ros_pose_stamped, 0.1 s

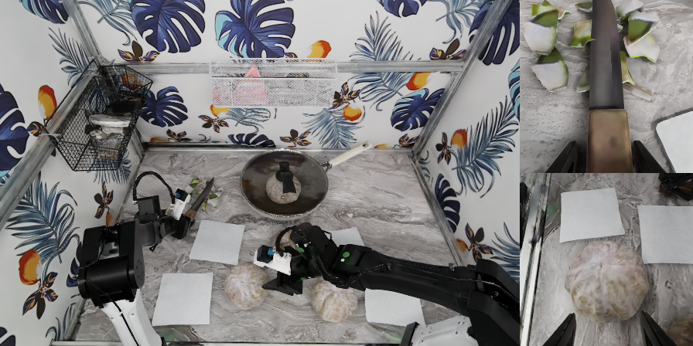R 195 33 122, 13 74 -66, 98 -17 0, 54. L 453 291 15, 62 -37 -69, -49 -87 1, 47. Camera -99 67 864, 66 -4 -75, -7 -100 -1
right_pose: {position: {x: 0.1955, y: 0.0330, z: 0.1217}, orientation: {x: -0.698, y: -0.584, z: -0.317, w: 0.268}}
right_gripper: {position: 0.0539}
left_pose: {position: {x: 0.4530, y: 0.2914, z: 0.0145}, orientation: {x: 0.889, y: -0.233, z: 0.379, w: 0.107}}
left_gripper: {position: 0.0472}

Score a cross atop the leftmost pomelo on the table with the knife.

right_pose: {position: {x: 0.1954, y: 0.0329, z: 0.1216}, orientation: {x: -0.699, y: -0.583, z: -0.317, w: 0.267}}
right_gripper: {position: 0.0535}
left_pose: {position: {x: 0.4554, y: 0.2879, z: 0.0153}, orientation: {x: 0.889, y: -0.231, z: 0.382, w: 0.103}}
left_gripper: {position: 0.0458}
